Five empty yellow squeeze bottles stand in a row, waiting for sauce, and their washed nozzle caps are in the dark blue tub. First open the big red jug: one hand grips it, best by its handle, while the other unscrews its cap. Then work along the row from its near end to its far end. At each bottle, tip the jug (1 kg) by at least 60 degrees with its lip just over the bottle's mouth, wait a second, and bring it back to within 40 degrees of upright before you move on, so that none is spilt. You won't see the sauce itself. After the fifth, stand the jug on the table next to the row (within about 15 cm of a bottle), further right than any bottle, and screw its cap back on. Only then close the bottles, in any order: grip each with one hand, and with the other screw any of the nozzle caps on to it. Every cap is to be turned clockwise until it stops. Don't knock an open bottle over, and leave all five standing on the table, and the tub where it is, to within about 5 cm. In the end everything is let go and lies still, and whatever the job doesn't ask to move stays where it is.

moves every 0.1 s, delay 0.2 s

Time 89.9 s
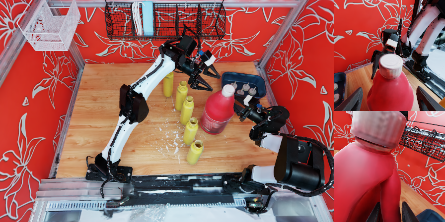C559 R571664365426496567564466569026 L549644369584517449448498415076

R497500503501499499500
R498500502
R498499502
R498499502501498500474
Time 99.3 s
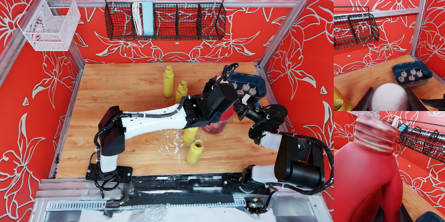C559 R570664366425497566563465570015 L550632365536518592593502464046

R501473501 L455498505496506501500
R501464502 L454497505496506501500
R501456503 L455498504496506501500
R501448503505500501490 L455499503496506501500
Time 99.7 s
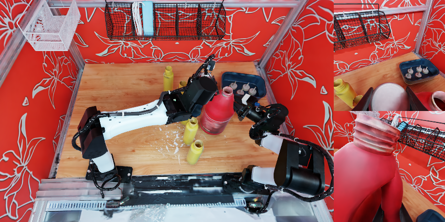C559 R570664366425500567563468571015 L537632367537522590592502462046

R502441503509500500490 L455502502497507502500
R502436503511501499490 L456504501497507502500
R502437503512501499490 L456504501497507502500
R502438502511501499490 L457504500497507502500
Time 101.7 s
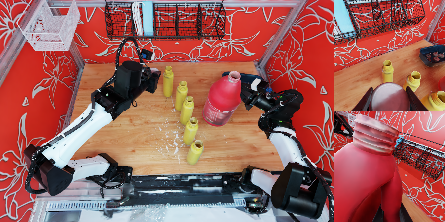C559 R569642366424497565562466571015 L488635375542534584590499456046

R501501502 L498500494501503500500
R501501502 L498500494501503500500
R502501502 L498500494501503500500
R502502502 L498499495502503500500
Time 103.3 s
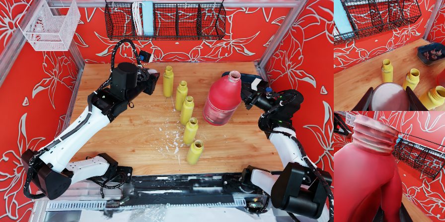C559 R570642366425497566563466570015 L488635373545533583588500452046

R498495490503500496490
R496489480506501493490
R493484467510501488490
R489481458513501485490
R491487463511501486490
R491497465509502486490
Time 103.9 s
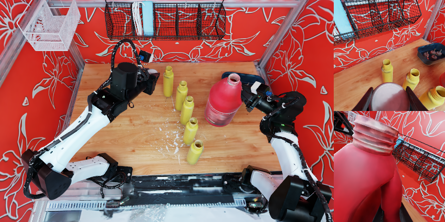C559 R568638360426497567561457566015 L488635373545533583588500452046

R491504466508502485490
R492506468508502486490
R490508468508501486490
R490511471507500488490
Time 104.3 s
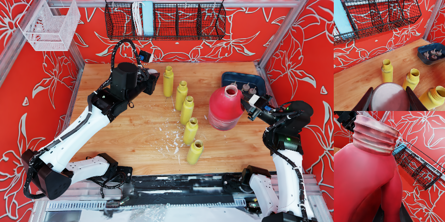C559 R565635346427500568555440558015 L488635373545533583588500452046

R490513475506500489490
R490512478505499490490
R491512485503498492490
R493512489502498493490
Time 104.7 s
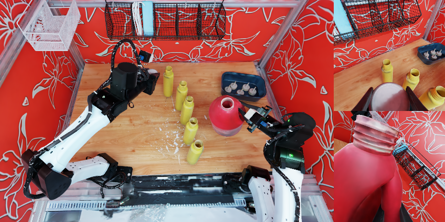C559 R562636337429502571551432553015 L488635373545533583588500452046

R494509491503498494490
R495507492504498494490
R495505492505497495490
R494504492506497495490
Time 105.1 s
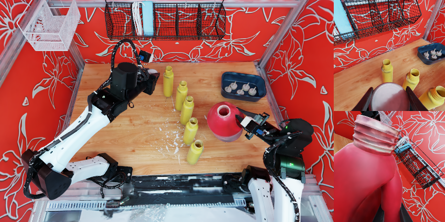C559 R561639333430506571549431553015 L488635373545533583588500452046

R493504492506496495490
R493504492506496495490
R494504495505496496490
R496504498504496496490
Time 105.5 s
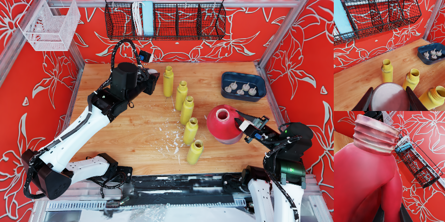C559 R560640330430506572548430552015 L488635373545533583588500452046

R496503500505496496490
R496502501505496496490
R497500501506496497490
R496499500506496497490
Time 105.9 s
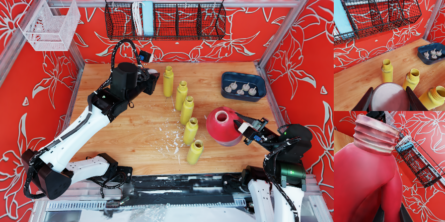C559 R560641330431507572548430553015 L488635373545533583588500452046

R496499500506496497490
R497498500505496498490
R497496500505497498490
R498495499504497499490
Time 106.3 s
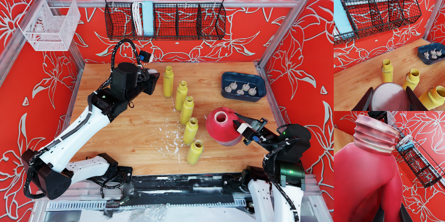C559 R560642330430508571546428553015 L488635373545533583588500452046

R499496499
hold
hold
R501502501
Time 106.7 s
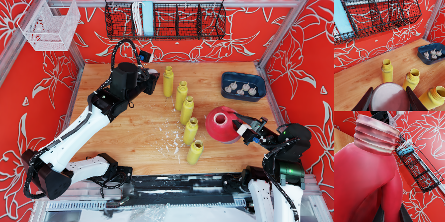C559 R559640329428505569543425551015 L488635373545533583588500452046

R502502502
R502502502
R500506502502502496490
R499510501505501492490
R498514501510502487490
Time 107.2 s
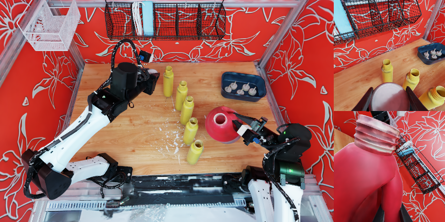C559 R558641329427505568542425551015 L488635373545533583588500452046

R497515500513502484490
R497513499516503482490
R498510500517504481490
R500506501519505480490
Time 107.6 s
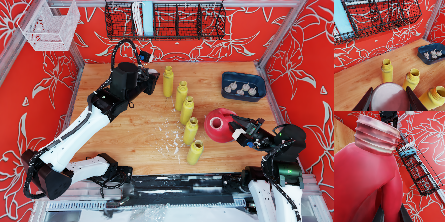C559 R556646329427508568532416544015 L488635373545533583588500452046

R501502502520506479490
R502498502521507478490
R503493503522508477490
R503492503521508476490
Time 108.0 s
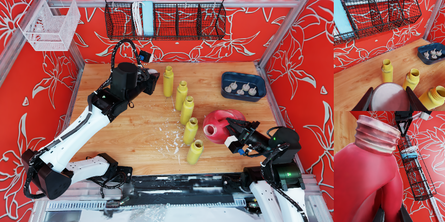C559 R554649328428511568516407533015 L488635373545533583588500452046

R505490503520509475490
R507488504517508478490
R510485504516509482490
R512478505515508487490
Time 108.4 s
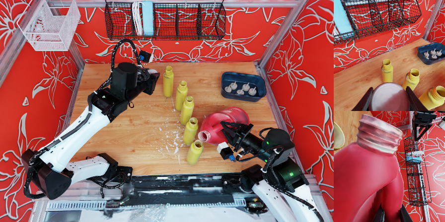C559 R551655326429520568498403526015 L488635373545533583588500452046

R512473504516508492490
R511469504515506495490
R509467503515505498490
R509467502514504499490
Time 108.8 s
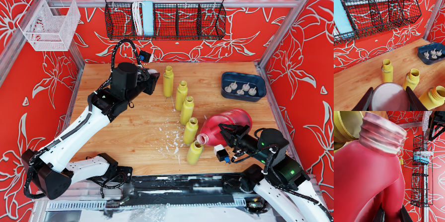C559 R551659327434528570485404525015 L488635373545533583588500452046

R508467502514503499490
R507467501514502499490
R506470501513502500490
R504478501510502500490
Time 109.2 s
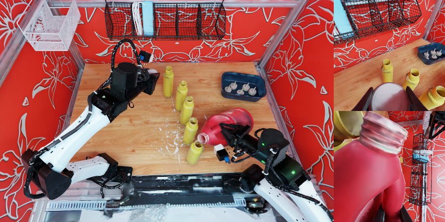C559 R552657327435527571485404523015 L488635373545533583588500452046

R502488502506502500490
R500494503503501500490
R499494501503500502490
R499493500503499502490
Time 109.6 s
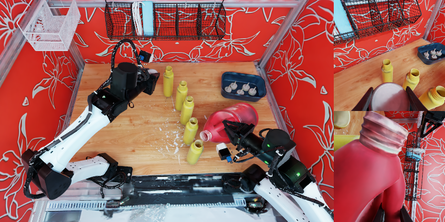C559 R554653327438523575483403516015 L488635373545533583588500452046

R499493501503499502490
R498495501
R498494501502499502490
R498494500502499502490
R498494501502499502490
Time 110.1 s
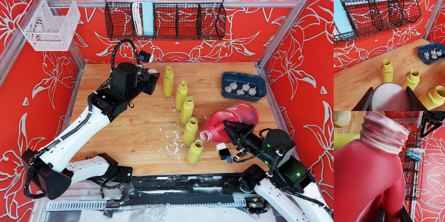C559 R554653328438523575483403516015 L488635373545533583588500452046

R498494501502500502490
R499494501502500502490
R499493501502500502490
R500493502502500502490
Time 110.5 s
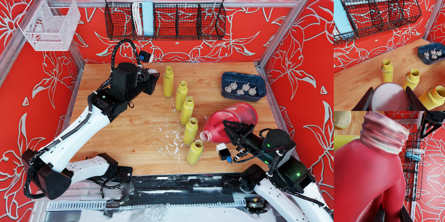C559 R553652327437523574483403516015 L488635373545533583588500452046

R500495501499500507490
R501497502497501512490
R501500502493501517490
R499505502489500521490
R498508502486498523490
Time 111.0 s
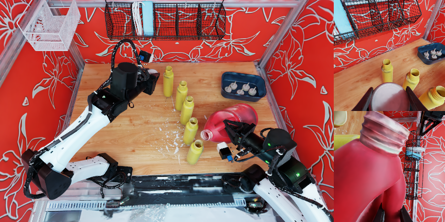C559 R555652328438522575487403518015 L488635373545533583588500452046

R496508502484497525490
R494504502484496526490
R492502500484495527490
R491498499484494527490
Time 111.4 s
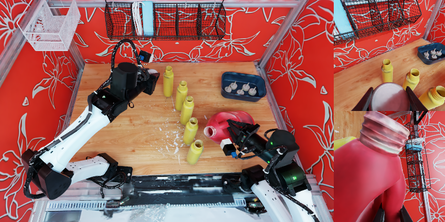C559 R558654329438520576509406532015 L488635373545533583588500452046

R492497499483495527490
R493496500482496527490
R494497501480496528490
R492497515483497524490
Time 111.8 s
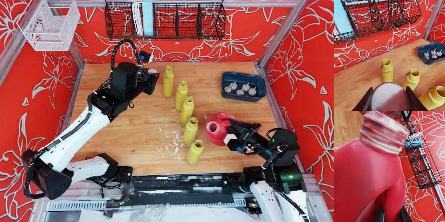C559 R558652329435516574528414543015 L488635373545533583588500452046

R491495529486498520490
R491497529490498515490
R492496533494500512490
R493495535497502510490
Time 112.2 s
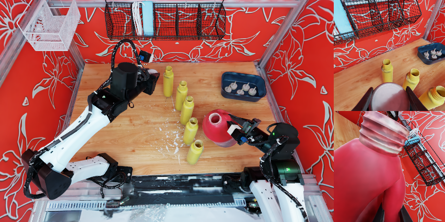C559 R557650335433515573539424552015 L488635373545533583588500452046

R493493536499502509490
R495494527499502509490
R496495522503502503490
R494494517506501500490
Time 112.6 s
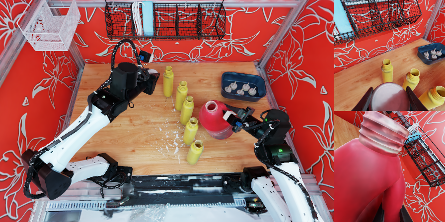C559 R556651346434515573542426553015 L488635373545533583588500452046

R493495513505499499490
R494498507508499495490
R495499501511499490490
R493498498514499486490
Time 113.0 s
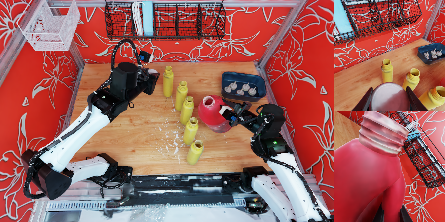C559 R555652352435515575539422549015 L488635373545533583588500452046

R493500497515499484490
R494500497515500483490
R496500496515501482490
R497500496515501481490
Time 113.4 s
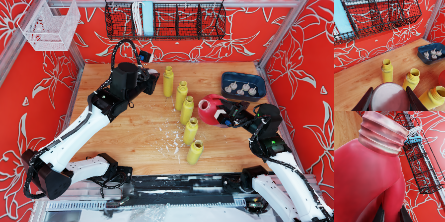C559 R553652352436516575524411539015 L488635373545533583588500452046

R497500496515501480490
R498498497514502478490
R498496497514502478490
R499492498513502480490
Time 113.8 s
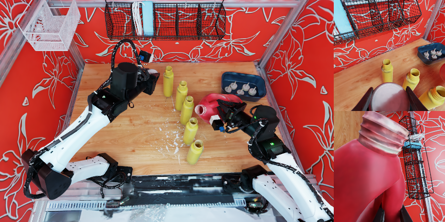C559 R550653351438517577505403526015 L488635373545533583588500452046

R500486499513502483490
R502481500512502489490
R503481501510502494490
R503483501508502497490
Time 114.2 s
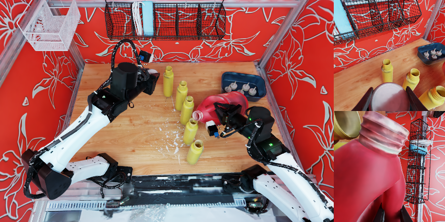C559 R549656350442524578483403517015 L488635373545533583588500452046

R502485500506502499490
R501485500505501500490
R501485499505500500490
R501485499505500501490
